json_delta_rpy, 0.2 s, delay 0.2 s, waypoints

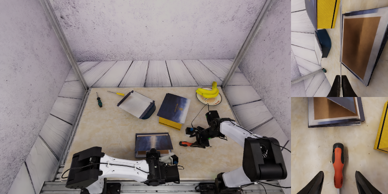R 245 -203 59, 4 55 -83, 100 -8 0, 55. L 163 31 121, 83 -1 -55, -55 -5 -83, 1. Camera -130 58 880, 66 1 -75, 0 -100 -2

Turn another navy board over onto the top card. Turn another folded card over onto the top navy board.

{"right": {"position": {"x": 0.5, "y": 8.2, "z": 8.6}, "rotation": {"roll": 4.2, "pitch": -0.2, "yaw": 1.0}, "grip": 0.64}, "left": {"position": {"x": -0.5, "y": 7.5, "z": -9.3}, "rotation": {"roll": 2.9, "pitch": -0.5, "yaw": 0.0}, "grip": 0.00}}
